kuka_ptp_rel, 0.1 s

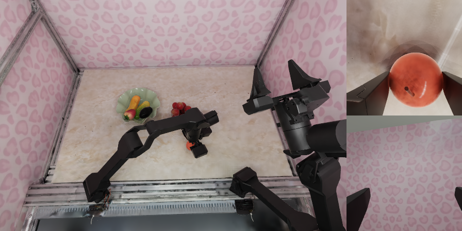R joints -28 33 76 -20 12 -5, 157 -263 570, 90 23 38, 25 -97 0, 86. L joints -15 137 116 -69 0 6, 206 -111 31, 0 -1 -100, -94 -35 0, 45. Camera -170 -14 901, 53 -1 -85, -3 -100 0

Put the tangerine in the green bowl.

L: PTP_REL {A1 0.19, A2 -0.36, A3 0.38, A4 -0.72, A5 0.00, A6 0.19}
L: GRIP(27.1)
